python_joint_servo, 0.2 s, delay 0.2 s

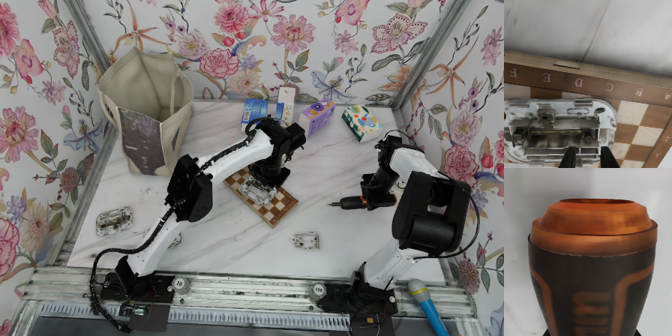R joints -13 99 64 -57 1 68, 279 -371 44, -4 -1 -100, -99 -15 4, 39. L joints -49 140 133 -83 1 -16, 309 -51 76, 0 0 -100, -54 -84 0, 20. Camera -150 -14 859, 55 2 -83, 4 -100 0
right.servo_j([-0.230, 1.727, 1.120, -0.994, 0.021, 1.193])
right.gripper.move(0.039)
left.servo_j([-0.848, 2.435, 2.325, -1.457, 0.012, -0.283])
left.gripper.move(0.020)

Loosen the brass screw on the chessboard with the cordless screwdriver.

right.servo_j([-0.231, 1.748, 1.039, -0.886, 0.017, 1.191])
right.gripper.move(0.000)
left.servo_j([-0.846, 2.420, 2.237, -1.379, 0.011, -0.281])
left.gripper.move(0.019)
